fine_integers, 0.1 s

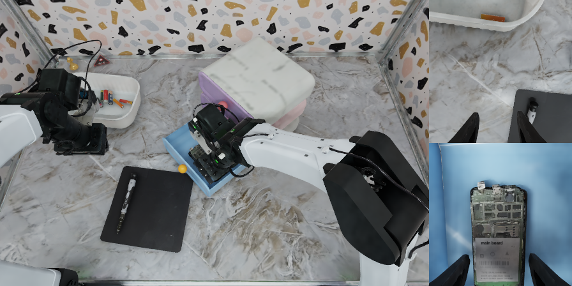R 324 12 32, 25 22 -94, 67 -74 0, 66. L 330 305 103, 25 0 -97, 1 -100 0, 44. Camera 7 -5 697, 50 3 -87, 3 -100 -2
32399,1187,3174,-27830,-10711,-4852,6645,32965,30498,10269,-31141,-214,-4032,4375

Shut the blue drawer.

31763,587,5216,-28102,-10833,-4273,6558,32936,30500,10264,-31142,-215,-4018,4348
